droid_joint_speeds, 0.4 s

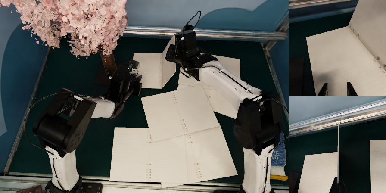R joints 27 128 106 -16 11 31, 567 -50 139, 77 19 -61, 0 -95 -30, 2. L joints -22 117 53 38 0 -1, 480 107 54, 83 -34 -44, -38 -93 0, 27. Camera 5 54 781, 46 2 -89, 5 -100 1

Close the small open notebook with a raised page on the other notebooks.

[0.00, 0.02, -0.09, 0.11, 0.00, 0.00, 1.00, -0.01, 0.29, -0.04, 0.31, -0.02, 0.00, 0.72]
